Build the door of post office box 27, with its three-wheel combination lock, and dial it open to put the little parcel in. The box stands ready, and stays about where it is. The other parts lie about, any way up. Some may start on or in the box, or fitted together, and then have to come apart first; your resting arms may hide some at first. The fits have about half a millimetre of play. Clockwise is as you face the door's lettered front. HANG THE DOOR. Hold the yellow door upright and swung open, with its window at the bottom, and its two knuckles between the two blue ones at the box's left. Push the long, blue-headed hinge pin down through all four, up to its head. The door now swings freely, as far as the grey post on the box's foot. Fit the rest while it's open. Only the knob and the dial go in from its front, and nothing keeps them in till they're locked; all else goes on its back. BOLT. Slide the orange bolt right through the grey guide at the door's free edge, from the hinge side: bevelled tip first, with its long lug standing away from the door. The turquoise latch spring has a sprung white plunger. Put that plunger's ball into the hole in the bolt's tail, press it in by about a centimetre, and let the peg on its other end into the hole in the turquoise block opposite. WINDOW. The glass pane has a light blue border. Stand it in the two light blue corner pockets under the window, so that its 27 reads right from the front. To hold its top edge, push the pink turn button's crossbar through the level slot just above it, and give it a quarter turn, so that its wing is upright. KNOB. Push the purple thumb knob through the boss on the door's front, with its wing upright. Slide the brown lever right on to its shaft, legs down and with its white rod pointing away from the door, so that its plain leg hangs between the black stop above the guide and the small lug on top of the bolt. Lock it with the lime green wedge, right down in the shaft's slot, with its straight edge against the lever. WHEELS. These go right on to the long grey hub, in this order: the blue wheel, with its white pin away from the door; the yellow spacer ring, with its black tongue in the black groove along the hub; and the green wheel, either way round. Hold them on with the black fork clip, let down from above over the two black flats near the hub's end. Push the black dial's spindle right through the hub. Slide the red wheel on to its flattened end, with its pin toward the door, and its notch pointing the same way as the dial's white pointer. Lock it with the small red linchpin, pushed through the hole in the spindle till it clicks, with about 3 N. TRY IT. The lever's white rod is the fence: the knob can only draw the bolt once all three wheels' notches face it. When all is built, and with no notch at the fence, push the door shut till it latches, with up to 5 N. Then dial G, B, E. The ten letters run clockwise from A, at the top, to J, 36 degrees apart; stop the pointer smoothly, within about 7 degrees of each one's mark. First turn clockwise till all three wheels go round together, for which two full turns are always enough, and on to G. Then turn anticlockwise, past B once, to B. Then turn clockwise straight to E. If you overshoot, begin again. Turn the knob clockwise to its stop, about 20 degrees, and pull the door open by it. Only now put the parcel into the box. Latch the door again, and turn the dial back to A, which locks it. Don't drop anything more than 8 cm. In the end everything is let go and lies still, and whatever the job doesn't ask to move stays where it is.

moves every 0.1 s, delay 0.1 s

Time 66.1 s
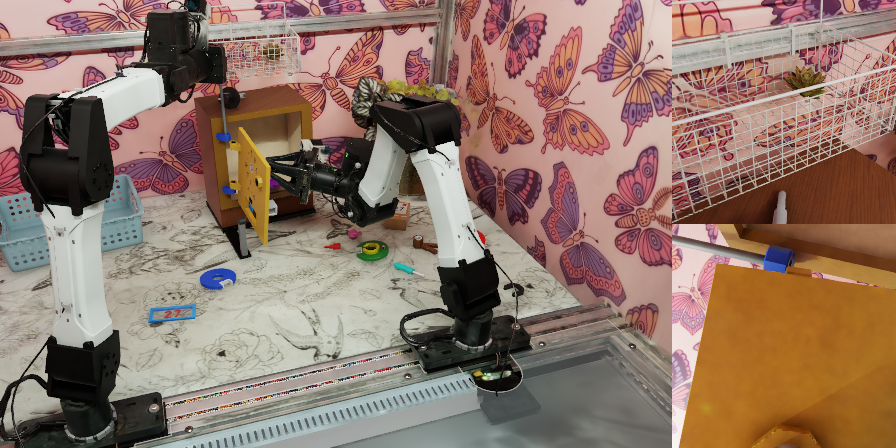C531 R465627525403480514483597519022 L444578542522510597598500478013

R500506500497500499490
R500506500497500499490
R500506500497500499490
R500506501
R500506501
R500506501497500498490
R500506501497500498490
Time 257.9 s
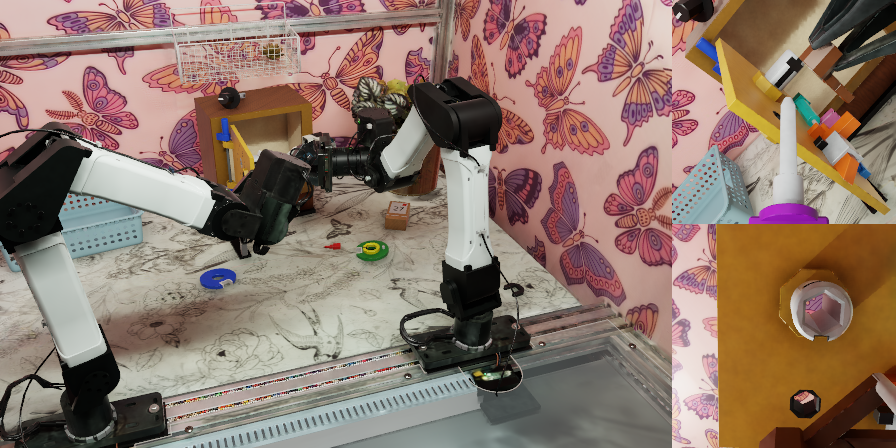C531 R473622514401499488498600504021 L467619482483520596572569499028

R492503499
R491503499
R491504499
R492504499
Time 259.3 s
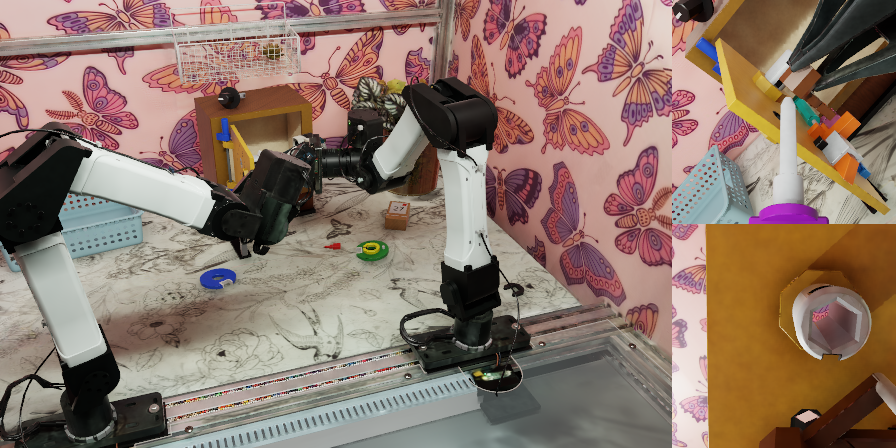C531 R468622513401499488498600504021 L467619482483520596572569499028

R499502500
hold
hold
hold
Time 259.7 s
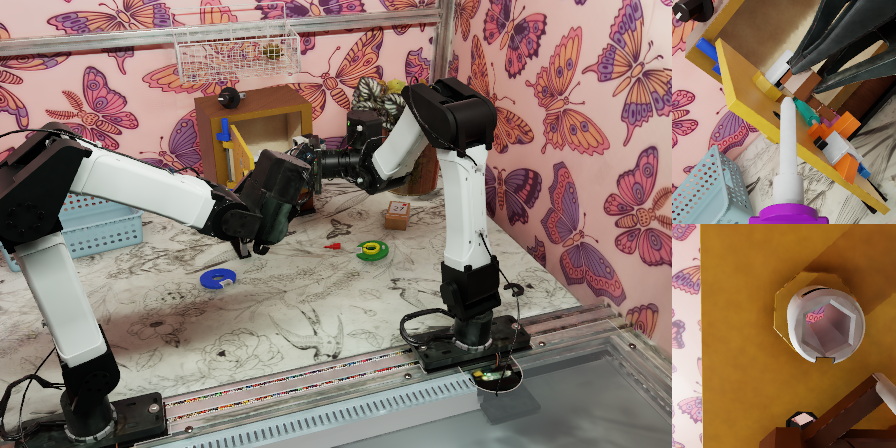C531 R468623513401499488499600505021 L467619482483520596572569499028

R499501499
R497501498
R496501497
R496501497
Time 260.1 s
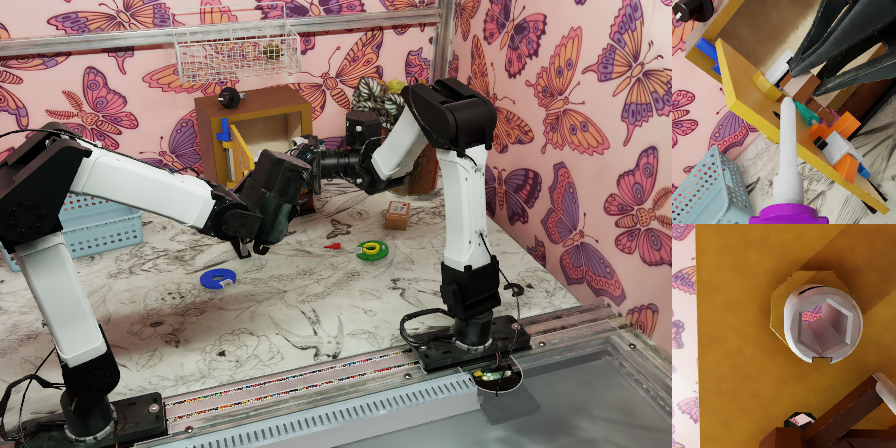C531 R467623513401499488499600504021 L467619482483520596572569499028

R498500498
hold
hold
hold
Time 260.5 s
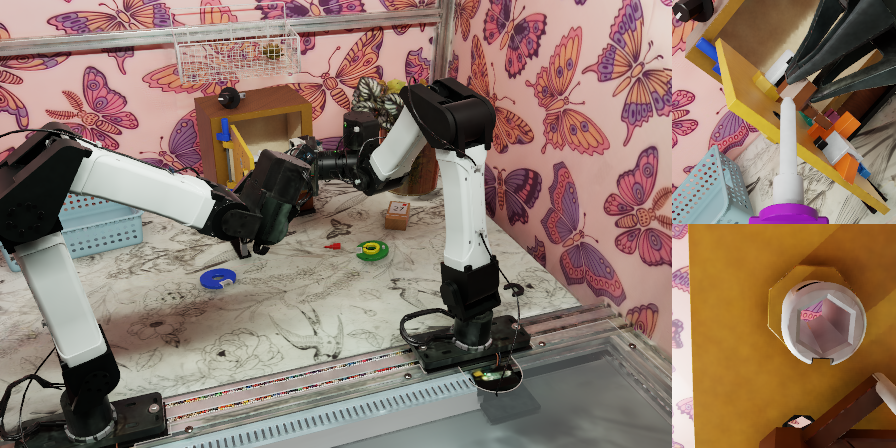C531 R467623512401499488499600504021 L467619482483520596572569499028

R499500499
R497500498
R495501497
R493501497
R493501498
R493500498
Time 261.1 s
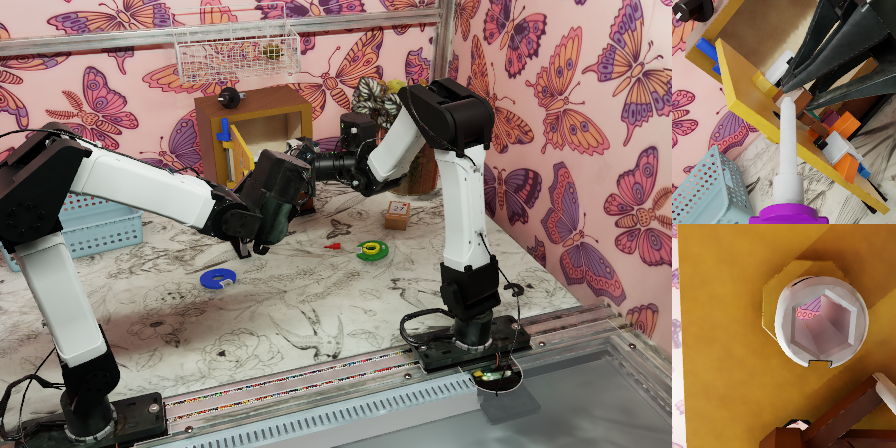C531 R465624511401500488499600504021 L467619482483520596572569499028

R494500499
R495500500
R497501501
R499501501
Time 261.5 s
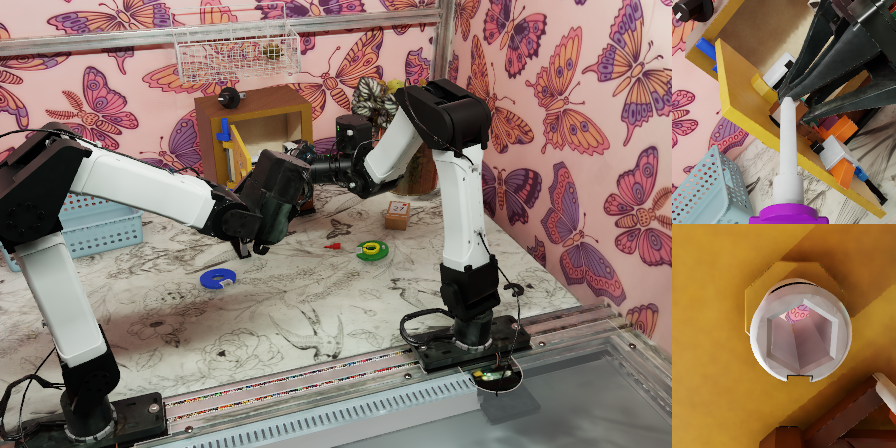C531 R463625511401500488500600503021 L467619482483520596572569499028

hold
hold
hold
hold
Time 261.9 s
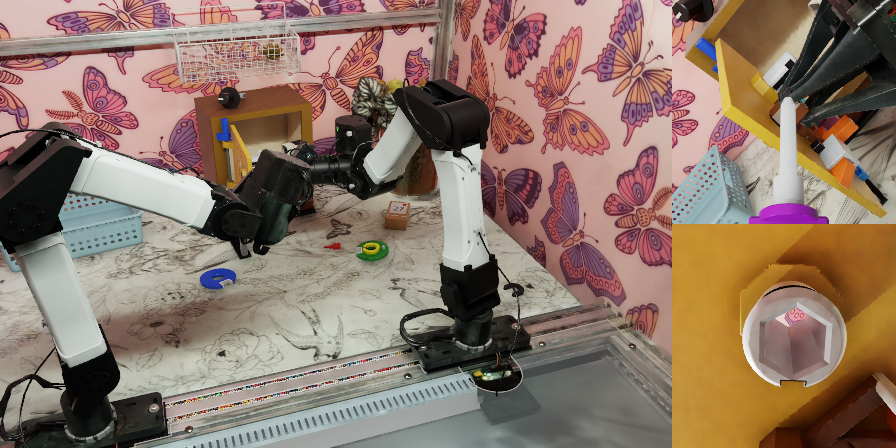C531 R463625511401500488500600503021 L467619482483520596572569499028

L497499500500501501490
L494499500500502502490
L489497500502506504490
L484492499504509505490
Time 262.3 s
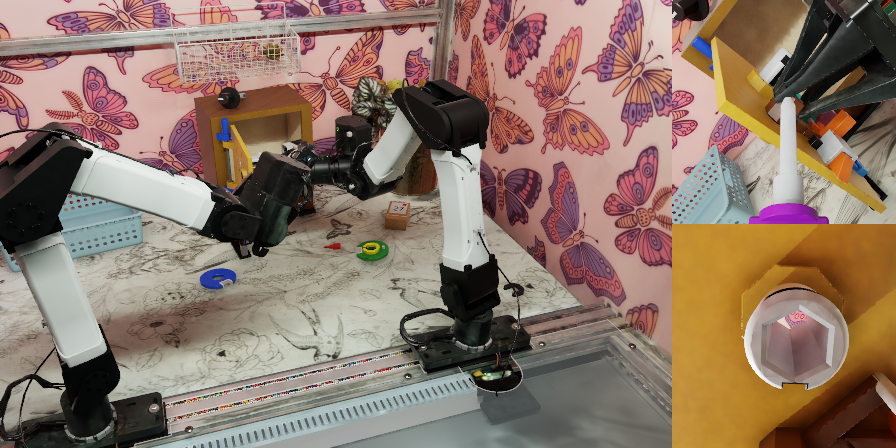C531 R463625511401500488499600504021 L467621481484521596570571497028

L479483499507512506490
L477476501510515507490
L477474502512518508490
L479475503514520510490
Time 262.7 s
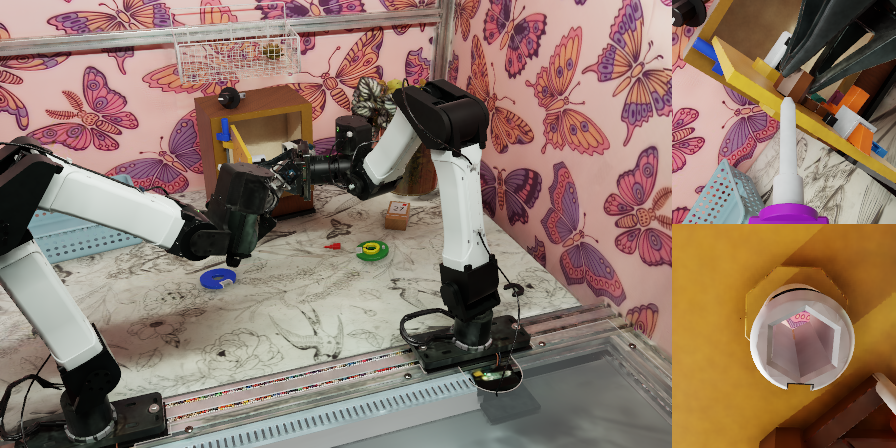C531 R463625511401499488499600505021 L457622480494517598562578490027

L482476504515522512490
L486476504515524513490
L489478504515524513490
L492478503516525513490
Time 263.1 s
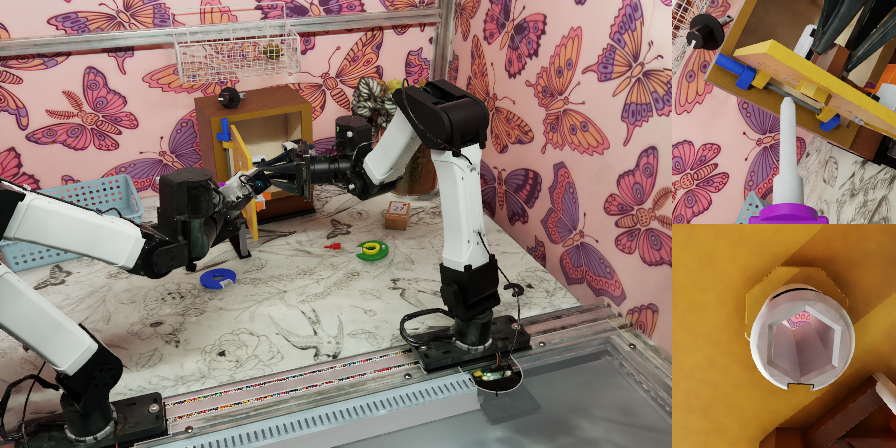C531 R463625511401499488499600505021 L447620483508509599550586488027

L495482504515525514490
L497485503515526514490
L499486504515526514490
L501486503516526513490
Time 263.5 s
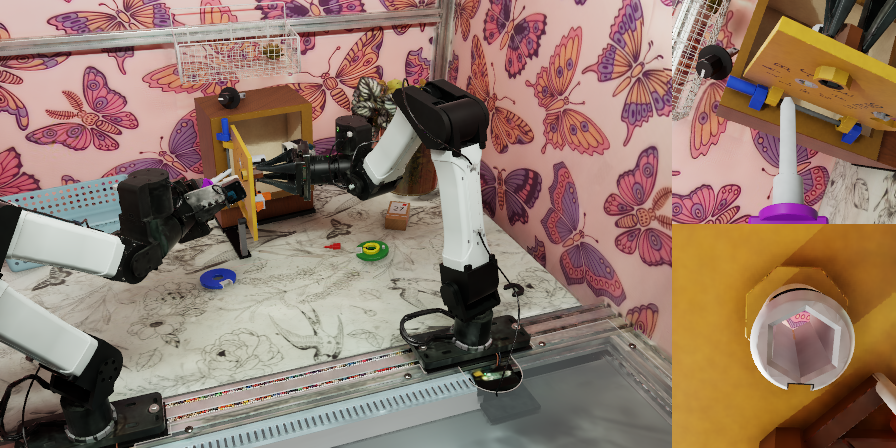C531 R463625511401499488499600505021 L441620486522505597537592487027

L502488505516527514490
L502491505516527514490
L501492507516527515490
L501490508518528516490
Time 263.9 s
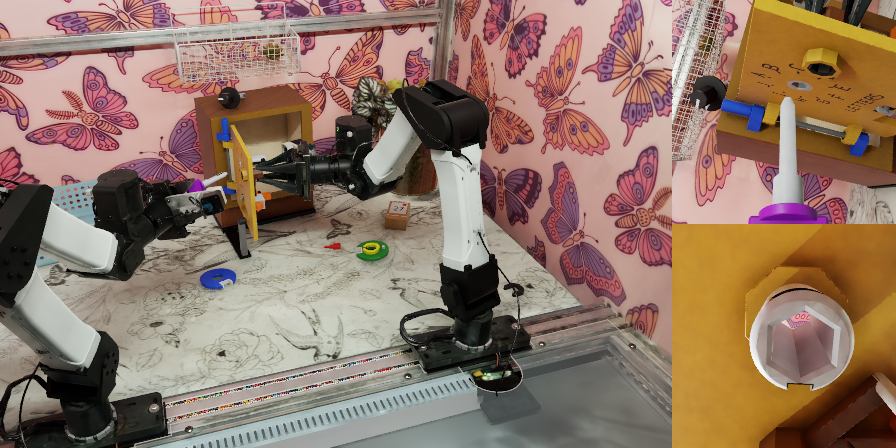C531 R463625511401499488499600504021 L437623490539503592524596486027

L501488511520528516490
L500484513522528516490
L501486511521526515490
L500488509520524515490
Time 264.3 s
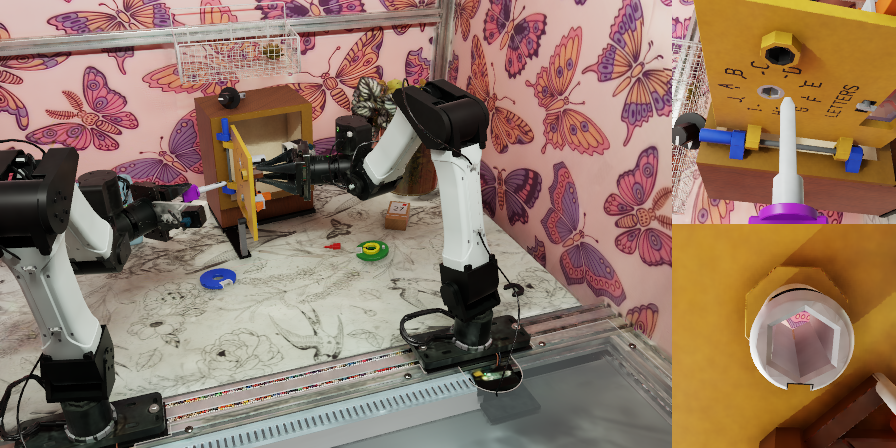C531 R463625511401499488499600504021 L433628497558503582510599489027

L503487502516518511490
L503489500513513509490
L502491499511510507490
L499492501509507505490
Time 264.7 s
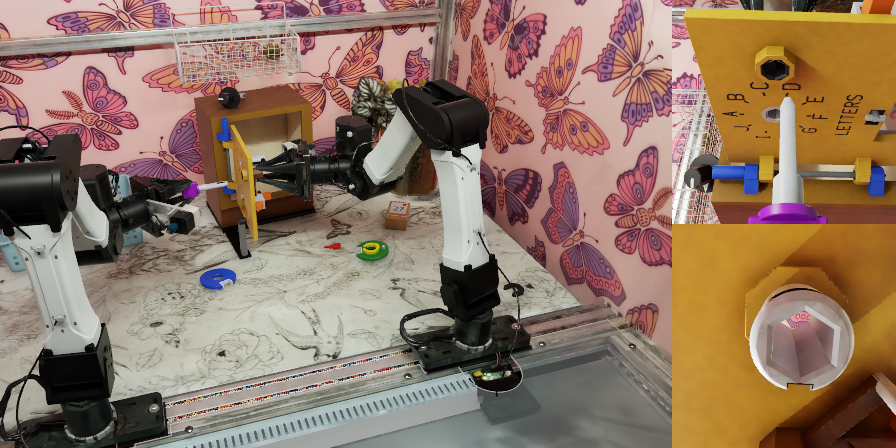C531 R463625511401499488499600504021 L434627499570501572500600499027

L498493502507504504490
L498491500506503503490
L498490500506502502490
L501491503505502502490
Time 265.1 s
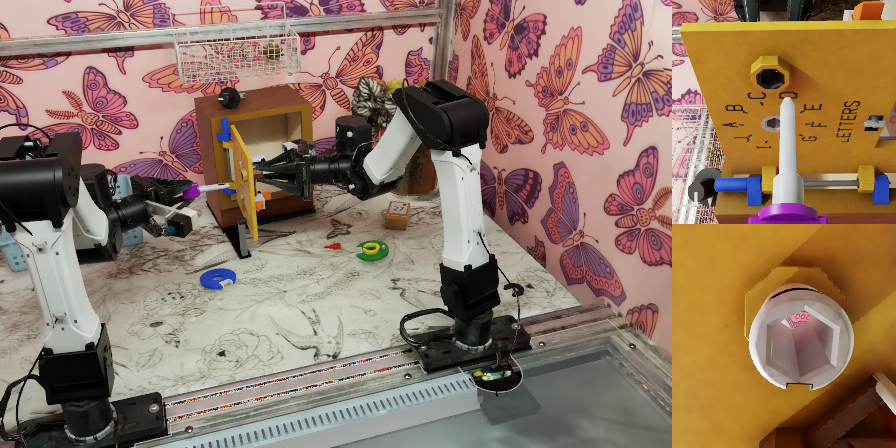C531 R463625511401499488499600504021 L434627499573500569498600501027

L504491506505501501490
L505493509504501501490
L506495509
L507496509
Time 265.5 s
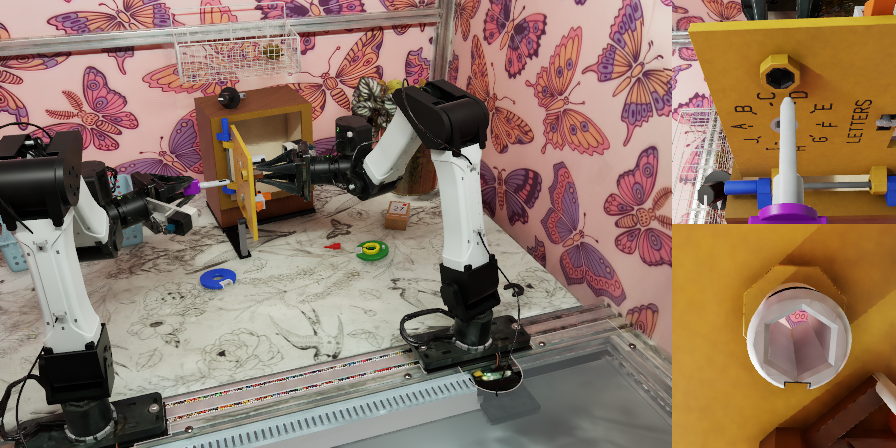C531 R463625511401499488499600504021 L434626501573499568498600504027

L506495508
L505496509
L505497509
L505497508
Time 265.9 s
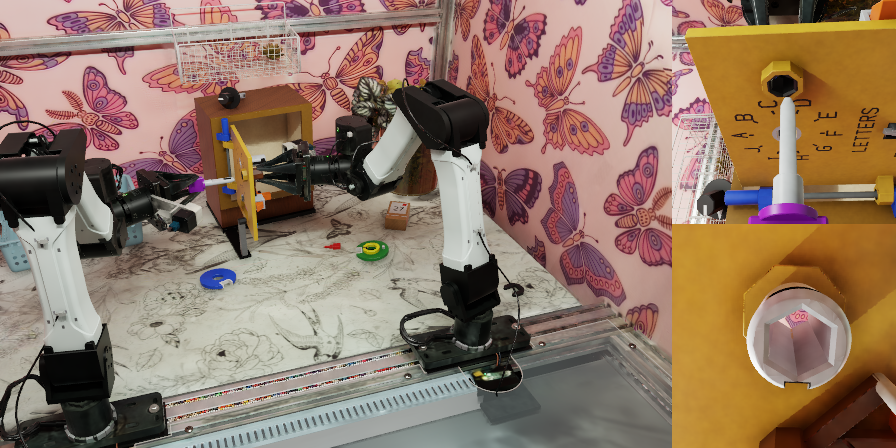C531 R463625511401499488499600504021 L436626502574499567497600505027

L503498505
L501497504
L500497503
L501497503
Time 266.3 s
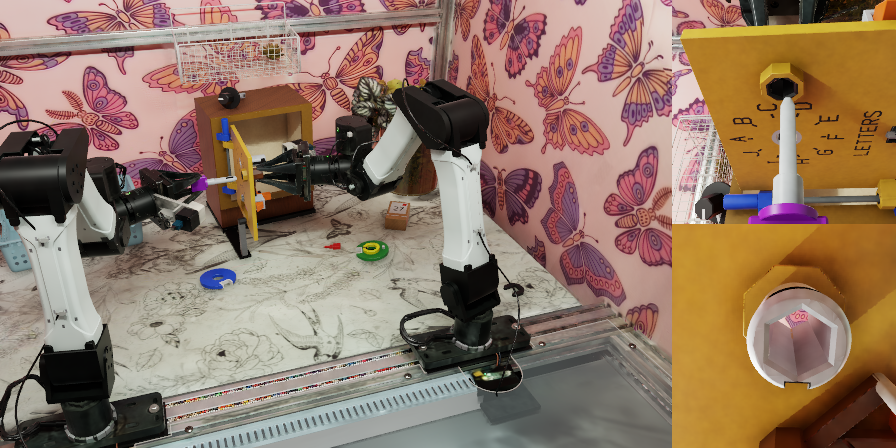C531 R463625511401499488499600504021 L437626503574499567497600505027

L501497503
L501498503
L500499502
hold
hold
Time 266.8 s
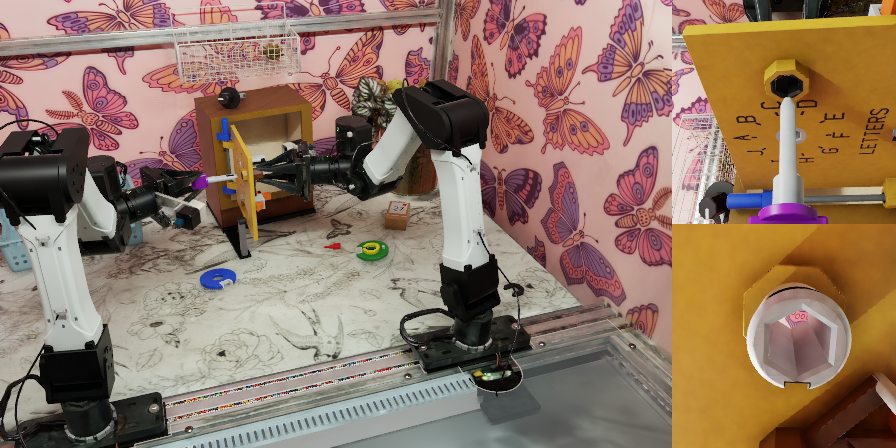C531 R463625511401499488499600504021 L437625504574498568497600506027

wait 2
R500500500500500501508 L502500500500500500508
L503500500
L504500499
L504500499
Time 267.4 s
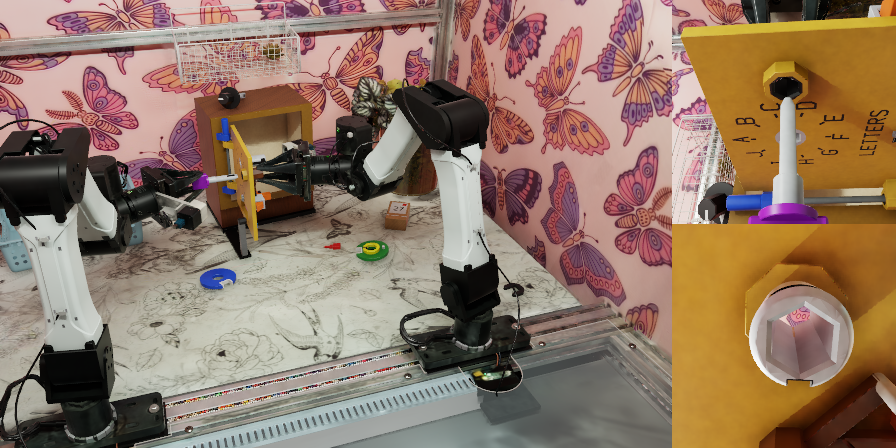C531 R463624511401499488498600504022 L438625504574498568497600506028

L503500499
L502500499
R499502500
R499502500
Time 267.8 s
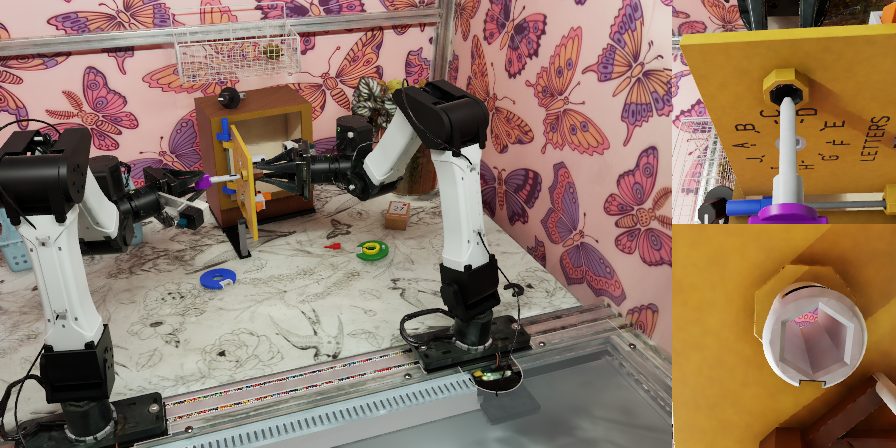C531 R463624511401498488498600505022 L438625504574498568497600506028

R499502500 L501500499
L502500499
L504500500
L504500500
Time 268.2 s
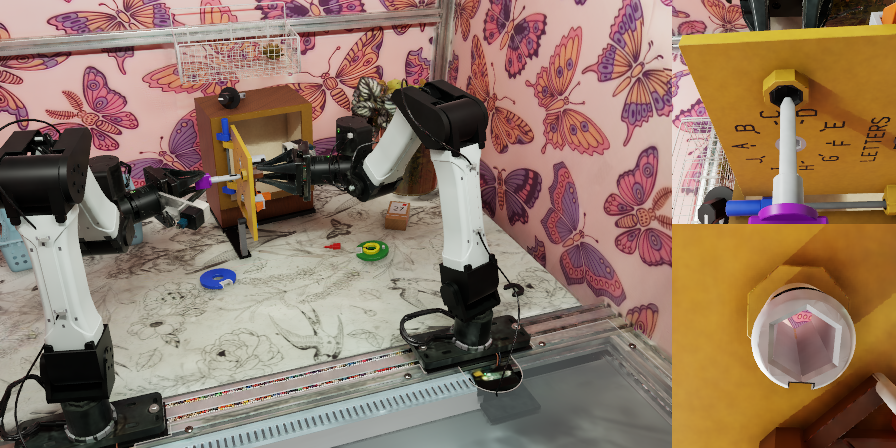C531 R463624511401498488498600504022 L439625504574498568497600506028

L504500501
L504500502
L504500502
L504500502
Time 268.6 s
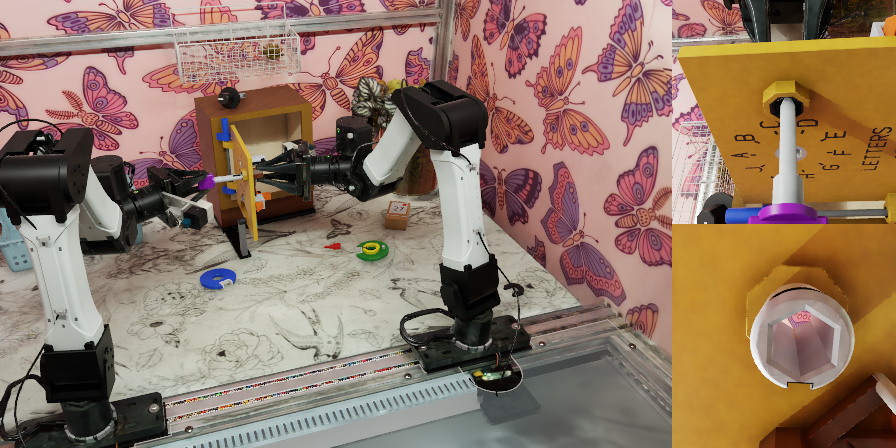C531 R463625511401498488498600504022 L440625504574498568497600506028

L503500502
L503500502
L502500502
L502500502
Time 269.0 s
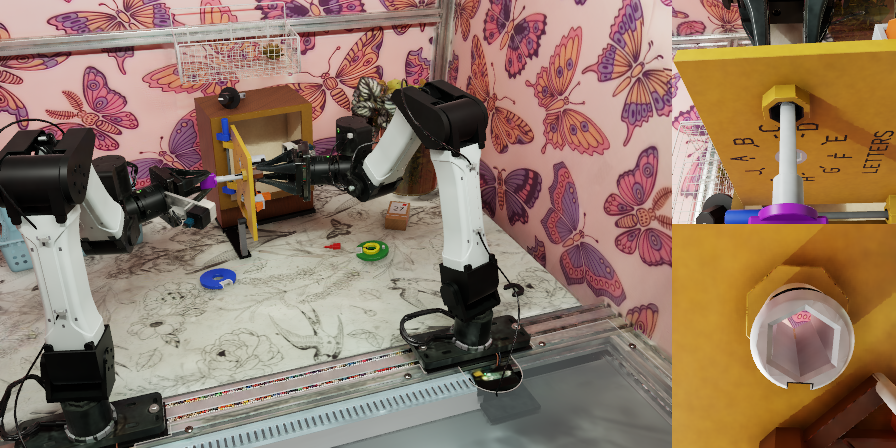C531 R463625511401498488498600504022 L441625505573498568497600506028

hold
hold
hold
hold
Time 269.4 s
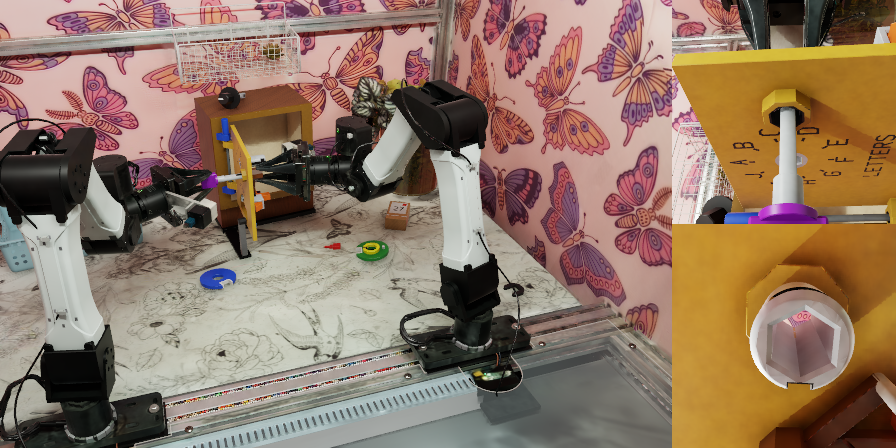C531 R463625511401498488498600504022 L441625505573498568497600506028

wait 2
L502500501
L504500501
L506501502
L507501503
L507501503
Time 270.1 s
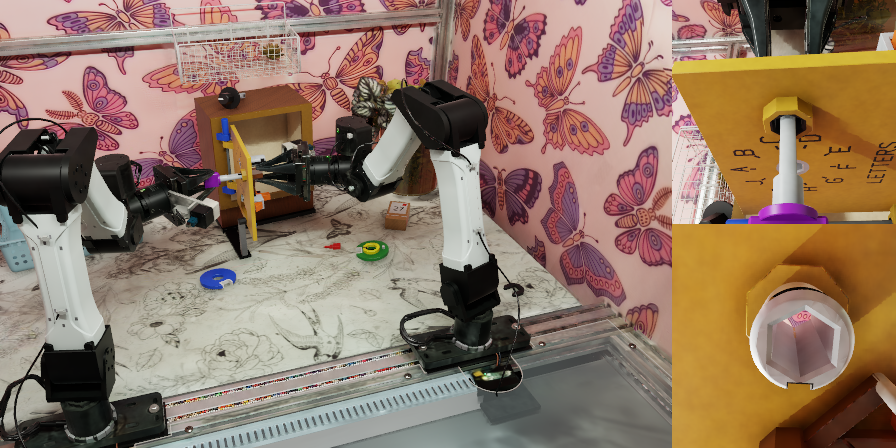C531 R463625511401498488498600504022 L443625505574498568497600506028

L507500503
L507501503
L507501503
L507501503
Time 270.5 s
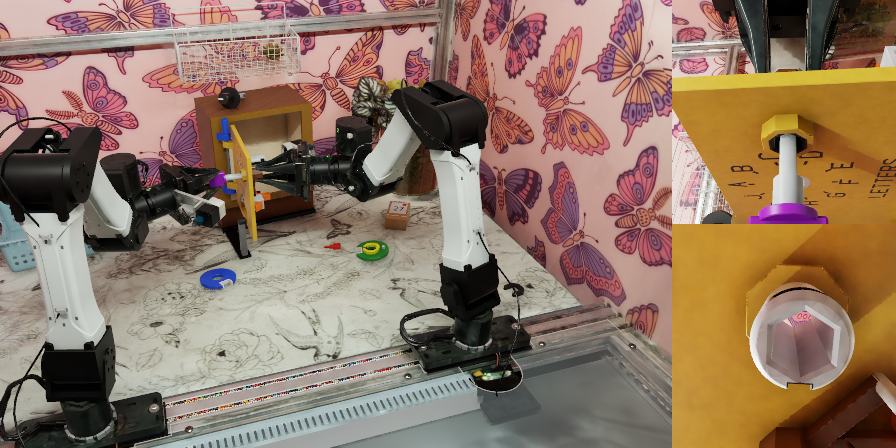C531 R463625511401498488498600504022 L445625506574498567497600506028

L507500503
L507501503
L507501503
L507501503
